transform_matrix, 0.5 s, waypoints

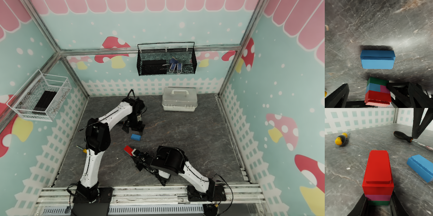R 214 108 18, 57 79 -24, 81 -59 0, 31. L 341 109 77, -23 4 -97, -22 -98 1, 87. Camera -100 -79 898, 62 0 -79, -1 -100 -1
right matrix: 0.138 0.808 0.572 0.214 0.191 -0.589 0.785 0.108 0.972 0.001 -0.236 0.018; gripper: 0.031
left matrix: 0.949 -0.216 -0.231 0.341 -0.212 -0.976 0.041 0.109 -0.235 0.010 -0.972 0.077; gripper: 0.087

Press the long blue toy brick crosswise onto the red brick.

right matrix: 0.139 0.809 0.572 0.214 0.192 -0.588 0.786 0.108 0.972 0.001 -0.236 0.018; gripper: 0.000
left matrix: 0.943 -0.251 -0.221 0.345 -0.244 -0.968 0.057 0.111 -0.228 0.000 -0.974 0.064
